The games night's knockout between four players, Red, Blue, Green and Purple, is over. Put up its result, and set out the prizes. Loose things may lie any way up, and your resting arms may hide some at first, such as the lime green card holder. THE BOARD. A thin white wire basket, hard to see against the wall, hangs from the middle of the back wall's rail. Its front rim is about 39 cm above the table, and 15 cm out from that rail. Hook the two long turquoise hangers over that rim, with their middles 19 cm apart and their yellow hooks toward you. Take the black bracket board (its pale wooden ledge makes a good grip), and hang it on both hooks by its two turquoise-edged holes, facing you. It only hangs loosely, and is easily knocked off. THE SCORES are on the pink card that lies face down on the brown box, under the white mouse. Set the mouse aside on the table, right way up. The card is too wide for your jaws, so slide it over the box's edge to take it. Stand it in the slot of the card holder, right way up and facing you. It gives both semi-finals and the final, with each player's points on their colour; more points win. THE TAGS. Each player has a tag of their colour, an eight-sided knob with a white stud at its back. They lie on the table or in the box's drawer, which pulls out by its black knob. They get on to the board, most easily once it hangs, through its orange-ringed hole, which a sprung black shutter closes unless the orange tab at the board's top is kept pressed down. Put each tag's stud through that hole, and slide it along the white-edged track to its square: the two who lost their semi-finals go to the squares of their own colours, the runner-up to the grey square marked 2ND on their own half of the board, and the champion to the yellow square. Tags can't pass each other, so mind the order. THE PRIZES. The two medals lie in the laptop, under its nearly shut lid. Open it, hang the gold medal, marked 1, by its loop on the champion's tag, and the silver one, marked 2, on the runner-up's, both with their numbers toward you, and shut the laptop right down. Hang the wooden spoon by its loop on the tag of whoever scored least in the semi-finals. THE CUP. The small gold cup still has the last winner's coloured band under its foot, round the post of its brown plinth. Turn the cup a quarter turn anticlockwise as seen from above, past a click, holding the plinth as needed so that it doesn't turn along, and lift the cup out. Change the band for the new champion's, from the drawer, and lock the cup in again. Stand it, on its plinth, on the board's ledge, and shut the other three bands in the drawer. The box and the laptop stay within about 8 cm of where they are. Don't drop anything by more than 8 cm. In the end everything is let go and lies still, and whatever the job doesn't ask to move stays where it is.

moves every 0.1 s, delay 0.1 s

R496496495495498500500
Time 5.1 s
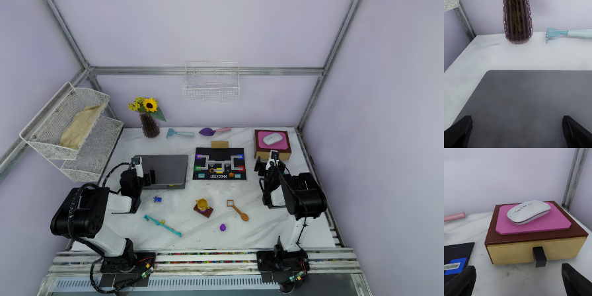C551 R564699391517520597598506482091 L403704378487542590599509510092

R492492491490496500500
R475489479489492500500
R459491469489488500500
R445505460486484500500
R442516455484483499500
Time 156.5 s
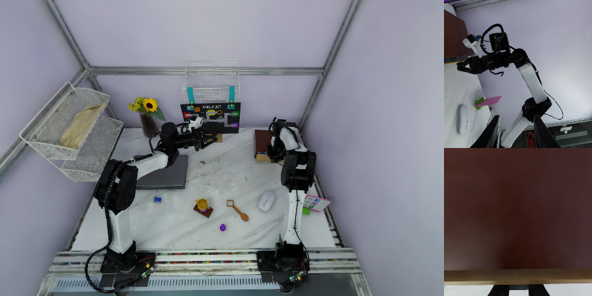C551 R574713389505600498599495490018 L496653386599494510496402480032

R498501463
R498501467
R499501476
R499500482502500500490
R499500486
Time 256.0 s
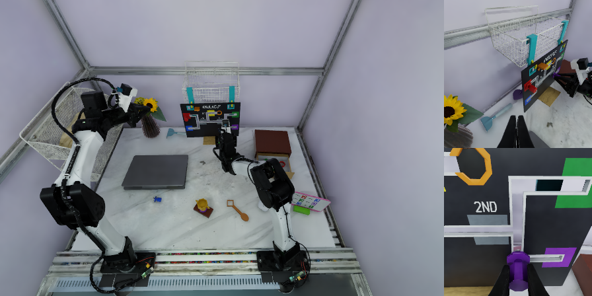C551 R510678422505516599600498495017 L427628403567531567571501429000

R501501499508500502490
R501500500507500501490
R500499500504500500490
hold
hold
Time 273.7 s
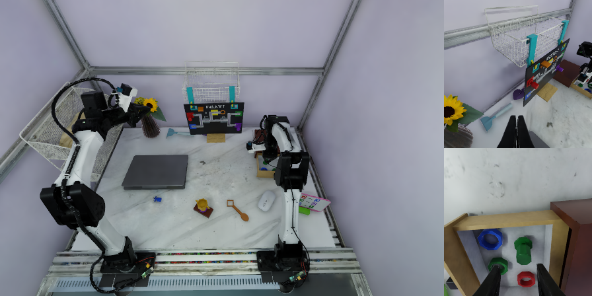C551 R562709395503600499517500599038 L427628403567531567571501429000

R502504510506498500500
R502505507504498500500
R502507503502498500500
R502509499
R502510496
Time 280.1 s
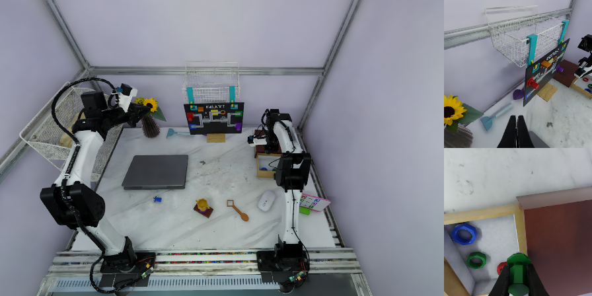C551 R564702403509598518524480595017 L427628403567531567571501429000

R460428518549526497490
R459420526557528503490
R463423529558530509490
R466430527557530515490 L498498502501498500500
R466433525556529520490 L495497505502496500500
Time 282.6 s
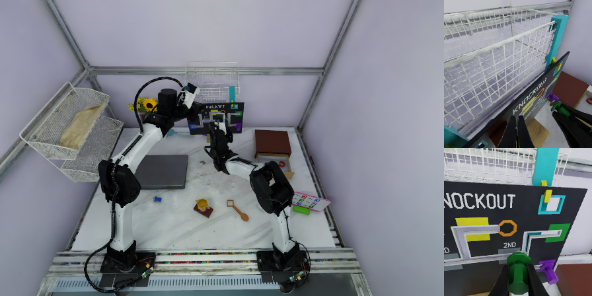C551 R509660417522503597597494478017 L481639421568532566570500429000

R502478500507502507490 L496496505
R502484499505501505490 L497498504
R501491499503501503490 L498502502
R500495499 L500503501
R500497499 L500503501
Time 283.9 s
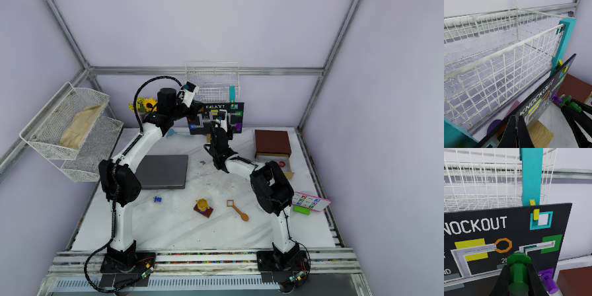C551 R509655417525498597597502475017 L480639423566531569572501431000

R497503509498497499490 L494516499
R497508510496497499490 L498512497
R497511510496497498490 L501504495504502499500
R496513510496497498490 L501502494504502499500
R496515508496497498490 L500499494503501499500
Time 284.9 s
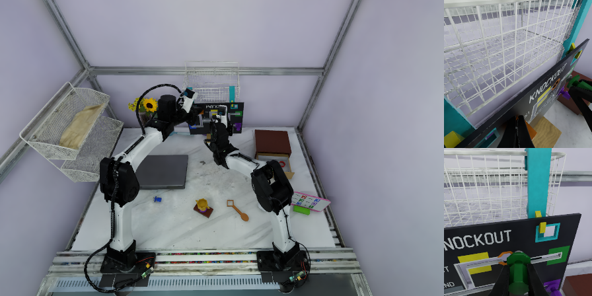C551 R508652421522499598598503478017 L478647425566530569572501431000

R498514505496498498490 L500505494
R498514505497498498490 L499505494
R498513504497499498490 L499505494
R498513504497499498490 L500505494
R498511504497499499490 L500505495
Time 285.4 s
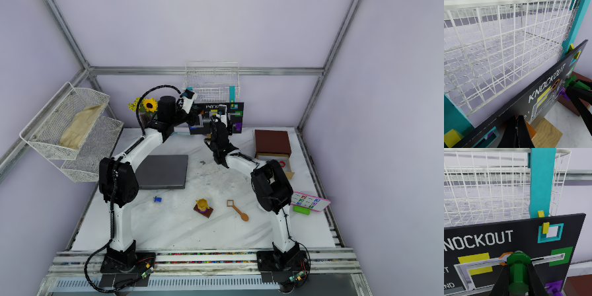C551 R508654422521500598598502479017 L478647425566528570572502431000

R499507502 L500505496
L500505497
L500505497
R500497500 L501505498
R500497500 L501504499
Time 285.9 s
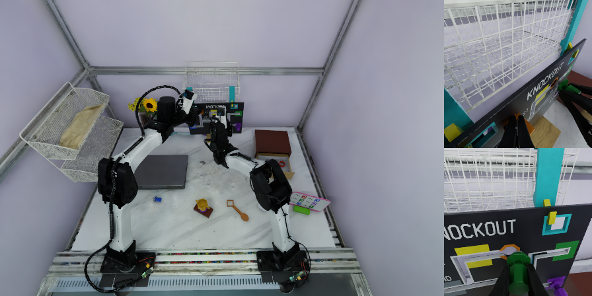C551 R508656423520502598598501480017 L477647424566529569572501431000

R500498500 L501504499
L500504500
L500504500
L500504500
L500504500
L500504500
L500504500
L500503500
L500503500
L500503500
L501502500
L501502500
L500502500
L500502500
R497500500500498500490 L500502500
R494500501500495500490
R492500502500493500490
R491500502500493500490
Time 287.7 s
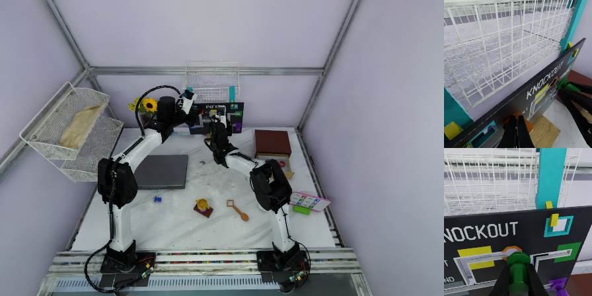C551 R506655423517502598598502483017 L477647424566529569572501431000

R490500502500493500490
R492500502500493499490
R494500503500494499490
R496500502500495500490
R497500502500496500490
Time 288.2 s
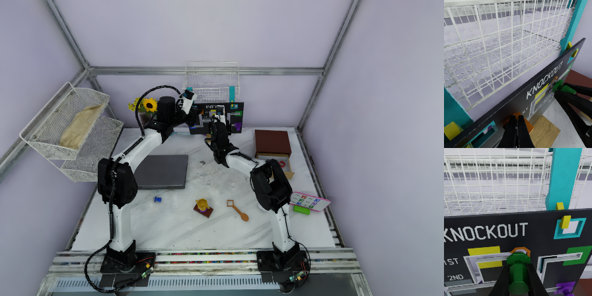C551 R505655424513502599599502487017 L477647424566529569572501431000

R496500501500496499490
R496500501500496500490
R496501500500497500490
R496501499
R496501499
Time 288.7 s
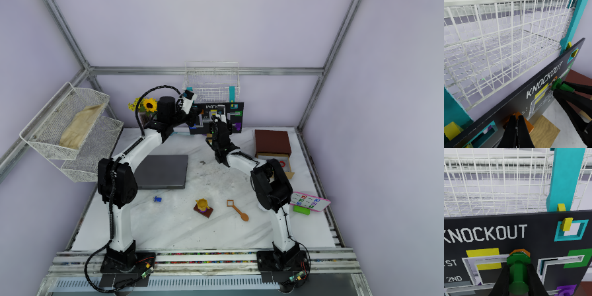C551 R505655425511502599599502489017 L477647424566529569572501431000

R498501499
R498501499
R498501499
R498501499
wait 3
R498500502500497500490
R498500504500494499490
R495500503500493499490
R492500501500493499490
R493501500500495499490
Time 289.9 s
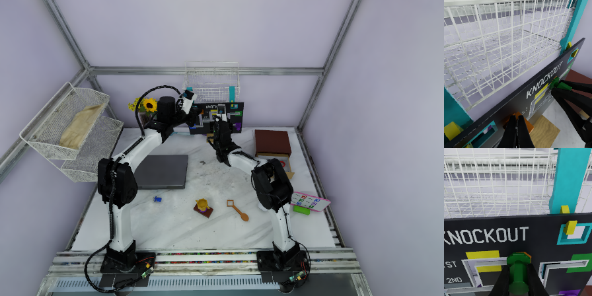C551 R505655426507502600600502493017 L477647424566529569572501431000

R495501499500497499490
R496501499
R496501499
R497501499
R496501499
R497501499
R497501499
R497501499
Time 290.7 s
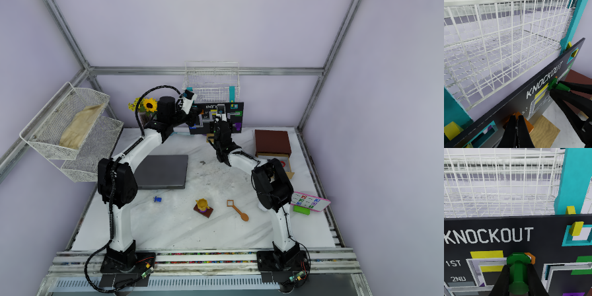C551 R504655426504502600600502496017 L477647424566529569572501431000

R498500499
R502500499
R504500500
R504501500
R504500500
R504500500
R503500500
R503500500
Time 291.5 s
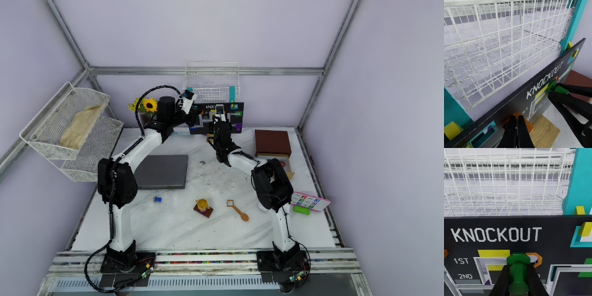C551 R502655426501501600600501498017 L477647424566529569572501431000

R503500500
R503500500
R502501501
R502500501
R502500501
R502500501
R502501501
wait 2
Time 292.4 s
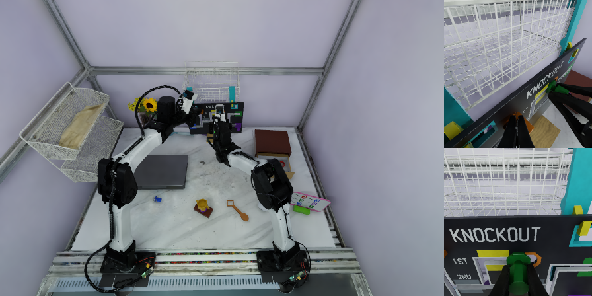C551 R503655426503501600600501497017 L477647424566529569572501431000

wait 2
L498488498
L496475496
L484470490
L473465485
L470463485504500499500
R497501498497499500490 L463460484507500498500
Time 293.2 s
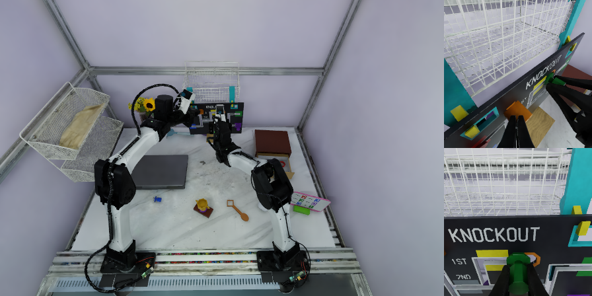C551 R503655426503501600600501497017 L474648421565537566572497431000

R494501495493498499490 L463453483511501498500
R493501494491498499490 L465443482515502497500
R490502494492498499490 L465432481518503496500
R491502494493499499490 L478432486520503496500
R490502495495499499490 L477435485520503497500
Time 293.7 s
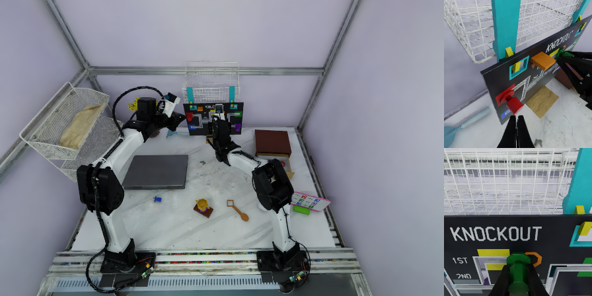C551 R502655425503506600600500497017 L456649414564543564573492433000

R488502496496498500490 L477440486518503497500
R485502496496498500490 L469442483517503498500
R482502496497498500490 L463439482518502498500
R480502496497497500490 L464438481519503498500
R481502498498497501490 L470439481519504499500
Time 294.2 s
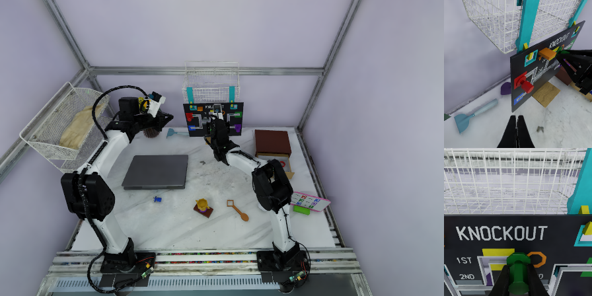C551 R499655424503508600600499497017 L442644409564542564574490433000

R484502500 L477443483518504499500
R486502501 L482448485517504500500
R487502500 L485450487517504500500
R486502499 L488451489518503501500
R486502499 L490450490518503501500
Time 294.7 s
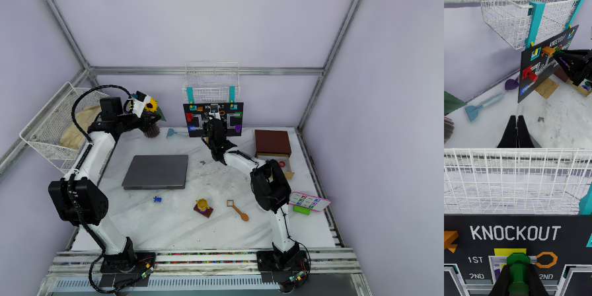C551 R497655424503509600600499498017 L433641404566541563573489432000

R487502500 L493450492519503501500
R486502500 L497451494518503501500
R484502500 L499452496519502501500
R481502500 L500452497519502502500
R483502499 L500452498519501502500
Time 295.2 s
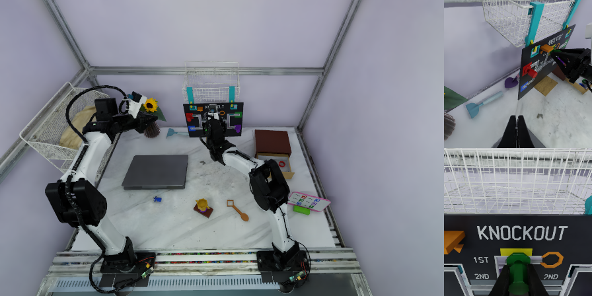C551 R495655424502509600600499498017 L432640403567541562572488431000

R486502499 L500452498519501502500
R490502500 L500452498519501501500
R491501500 L500454499518501501500
R490500500 L499461502516501501500
R490500500 L499473505512500501500
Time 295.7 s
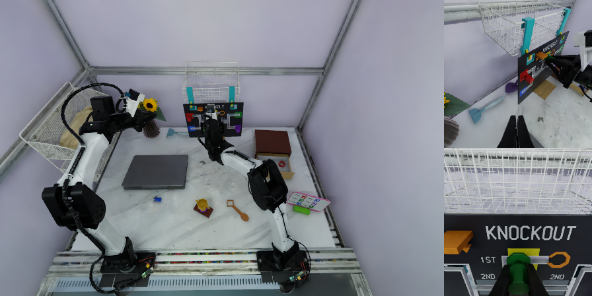C551 R494655424502509600600499498017 L432632401567535565571495430000

R492500500 L499486506508500501500
R493500500 L499495505504500501500
R494500500 L499499503
R494500500 L499501502
R496500499 L499502502
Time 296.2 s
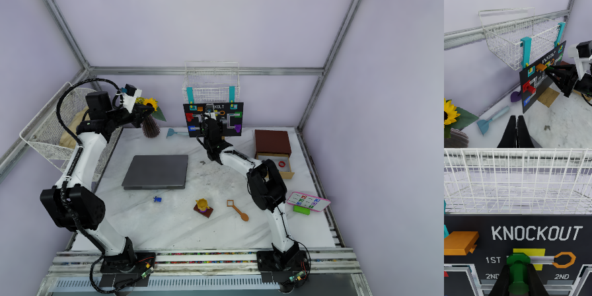C551 R492656424502509600600500498017 L432628402567530568571501429000

L500503502
L500503502
L500504502
L500504501
L500504501
L500504502
L500504501
L500504501
L500504501
L500503501
L500503501
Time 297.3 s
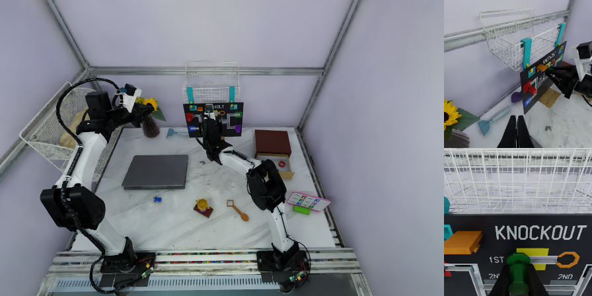C551 R491656424501509600600500499017 L432628402567530568571502429000

L500502500
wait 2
R497500500
R494501500
R494501500
R492501500
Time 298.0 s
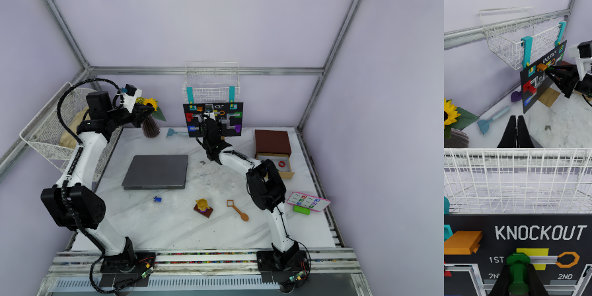C551 R491656424501509600600500499017 L432628402567531567571501429000

R491501499
R492501499
R495500499
R498501499
R499501500
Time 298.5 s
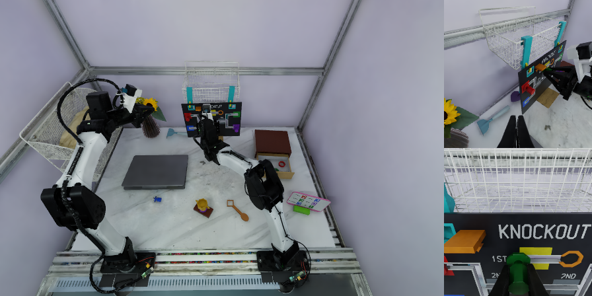C551 R489656424501509600600500499017 L432628402567531567571501429000

R499500500
R499500500
hold
hold
hold
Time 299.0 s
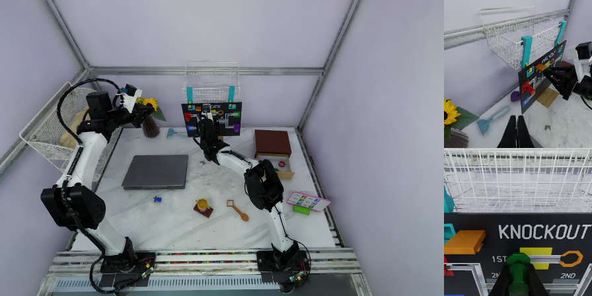C551 R489656424501509600600500499017 L432628402567531567571501429000

hold
R499504500497501500490
R498508499494503500490
R499513499494502500490
R500519499495501499490
R502524499496501499490
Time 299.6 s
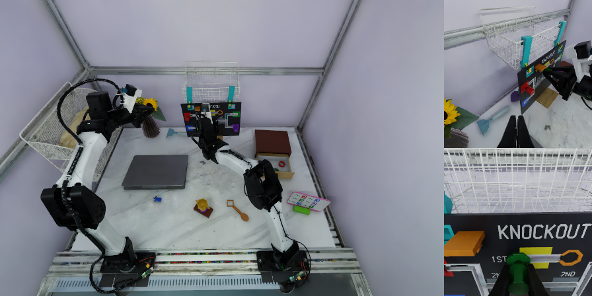C551 R488656424503512599600501497017 L432628402567531567571501429000

R502527499497500499490
R503530498497500499490
R503531499
R502526499
R502523500
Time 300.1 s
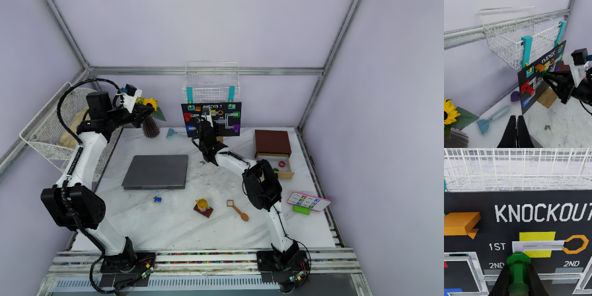C551 R488661423504513599600501496017 L432628402567531567571501429000

R502524499
R502524499
R502524499
R502520500
R502518500
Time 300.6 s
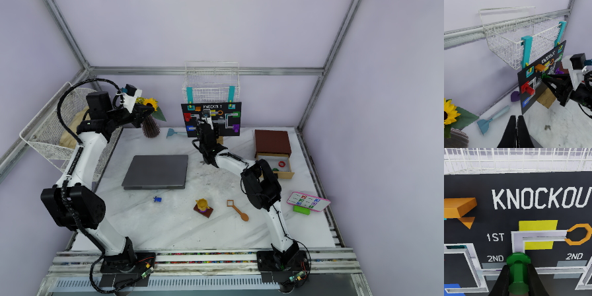C551 R488664423504513599600501496017 L432628402567531567571501429000

R502518500501500498490
R503519499504500498490
R503518499503500498490
R503513499502499498490
R502504499
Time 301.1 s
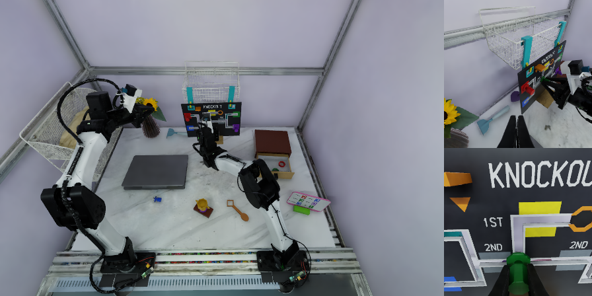C551 R488668423504511599600501496017 L432628402567531567571501429000

R502502499
R503500500
R504501500
R505500500
R505500501
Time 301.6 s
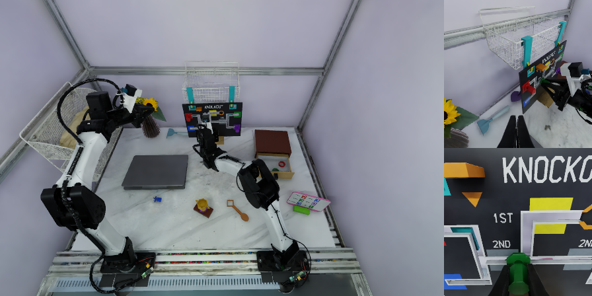C551 R488669423502510599600500498017 L432628402567531567571501429000

R505499501
R504499501
R503499500
R502499500
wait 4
R505497500500502500490
R508495500
R512495500
R516495500
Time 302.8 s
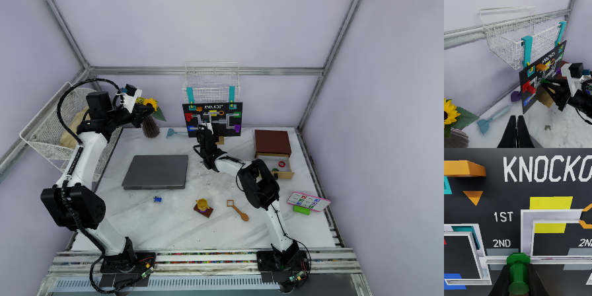C551 R488669423502509600600500498017 L432628402567531567571501429000

R519495500500503500490
R520495501
R515495500
R513495500
R513495499
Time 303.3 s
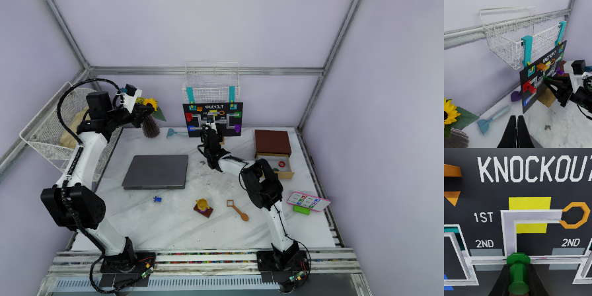C551 R493669423503509600600500497017 L432628402567531567571501429000

R514495499
R513495500
R510495501
R507498500
R505501499
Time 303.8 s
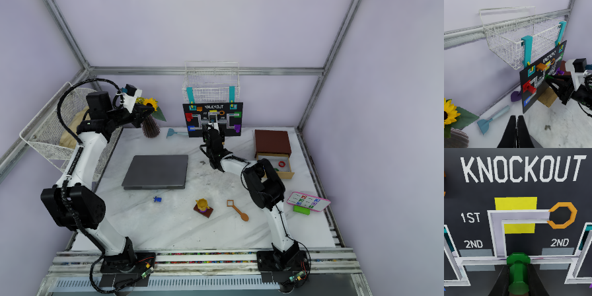C551 R495669423504509600600501496017 L432628402567531567571501429000

R505501499
R505500499
R504500500
R504501500
R505500500
R504500500
R504501500
R504500500
R504500500
R504501500
R503501499
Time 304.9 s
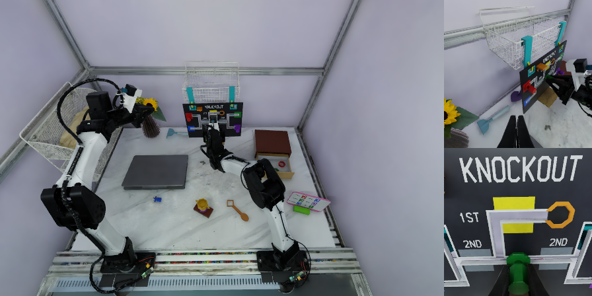C551 R496669423504509600600501496017 L432628402567531567571501429000

hold
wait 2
R505499500
R509497500
R513497501
R515497502
